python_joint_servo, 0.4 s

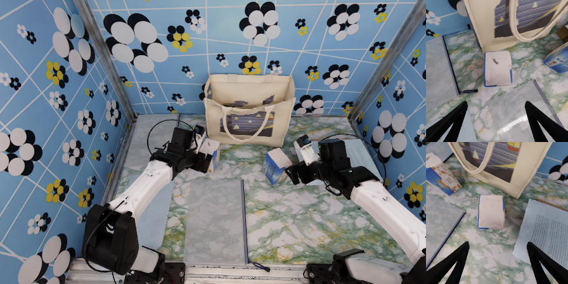R joints 15 69 51 -30 -7 -8, 324 -200 176, 62 28 -73, 42 -91 1, 93. L joints -19 83 63 -29 4 4, 372 166 173, 59 -27 -76, -42 -91 0, 93. Camera -120 77 893, 61 4 -79, 1 -100 -4
right.servo_j([0.264, 1.196, 0.896, -0.528, -0.118, -0.144])
right.gripper.move(0.093)
left.servo_j([-0.334, 1.447, 1.094, -0.504, 0.069, 0.078])
left.gripper.move(0.093)

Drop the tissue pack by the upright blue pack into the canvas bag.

right.servo_j([0.295, 1.222, 0.945, -0.572, -0.132, -0.152])
left.servo_j([-0.338, 1.453, 1.108, -0.497, 0.076, 0.088])
